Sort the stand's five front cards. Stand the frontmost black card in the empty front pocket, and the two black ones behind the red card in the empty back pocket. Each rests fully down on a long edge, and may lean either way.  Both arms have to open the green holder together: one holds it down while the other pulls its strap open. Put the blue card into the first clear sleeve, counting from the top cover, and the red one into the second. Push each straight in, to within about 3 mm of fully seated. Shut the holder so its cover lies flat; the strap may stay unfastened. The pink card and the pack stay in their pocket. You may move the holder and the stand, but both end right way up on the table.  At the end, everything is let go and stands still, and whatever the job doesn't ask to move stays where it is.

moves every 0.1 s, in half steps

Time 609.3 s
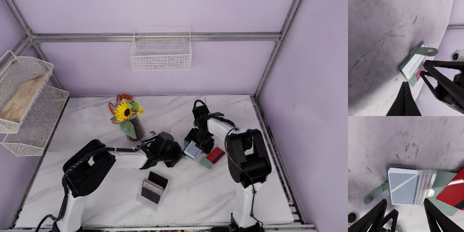C551 R523714371480597513581523447070 L509715363567566535554425540000

R498518519500510500500 L500484508
R498518517500506500500 L502482508
R499518515 L502482508
R499518515 L501484506
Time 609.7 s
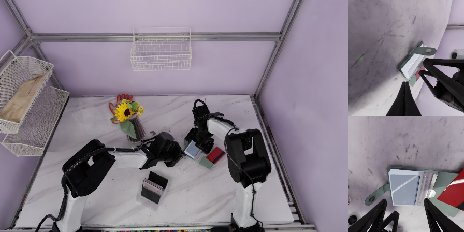C551 R523714372480597513580524445070 L509714363567565535553425539000

R499518515 L501488504
R499514515 L500494502
R499504513
R499494513
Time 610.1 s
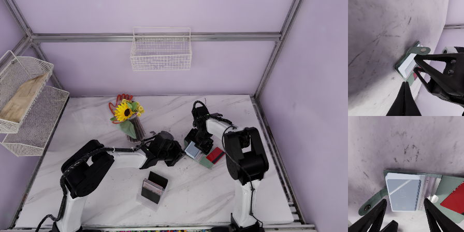C551 R523717373481597513580523444070 L510712364568564536552424538000

R500494508
R501496504
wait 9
R500504498
R498506500
R498508502500500500495
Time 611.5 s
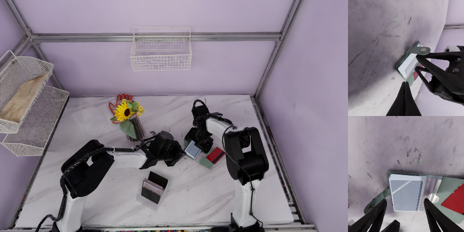C551 R523716374481597514580524444069 L510712364568564536552424538000

R497512503500500500495
R497512503
R495512505
R495510505
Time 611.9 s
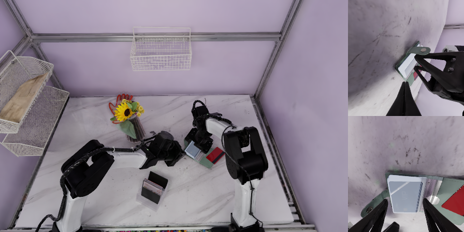C551 R523717374481597513580523444065 L510712364568564536552424538000

R495508505
R495506503
R497504503
R497504503
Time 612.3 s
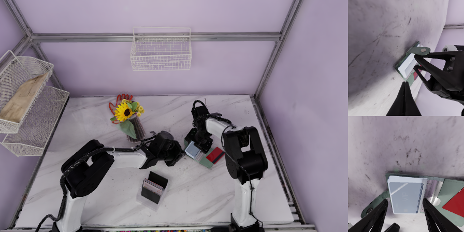C551 R522717374481597513580523444065 L510712364568564536552424538000

R497506503
R498506500
R500504498
hold
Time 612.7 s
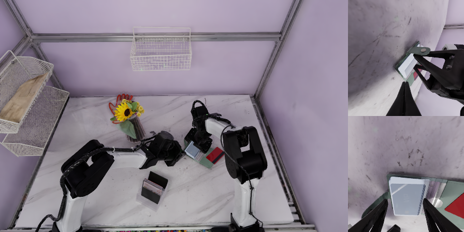C551 R522718374481597514580524444065 L510712364568564536552424538000

hold
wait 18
R500496500
hold
R500496500500500500495
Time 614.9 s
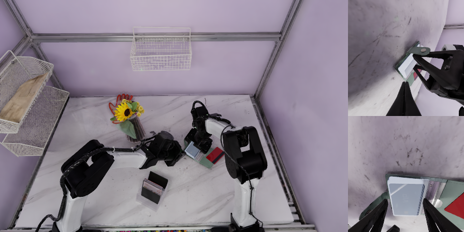C551 R522718374481597513580523444064 L510712364568564536552424538000

R500496500500500500495
R500496500500500500495
R500496502500500500495
R498496502500500500495
